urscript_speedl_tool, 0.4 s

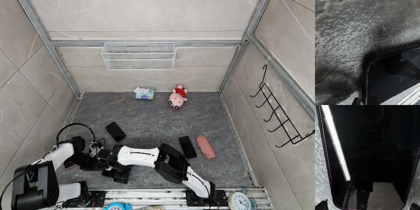R -166 860 235, 2 100 -1, 18 1 98, 80. L -314 861 256, 49 86 -9, 85 -50 -13, 13. Camera 888, 0 77 64, 100 0 0

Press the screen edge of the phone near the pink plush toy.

speedl(in_tool([0.000, 0.000, -0.004, 0.00, 0.00, 0.00]), a=5) # right
rq_move(29) # right
speedl(in_tool([0.000, 0.000, 0.000, 0.00, 0.00, 0.00]), a=5) # left
rq_move(218) # left
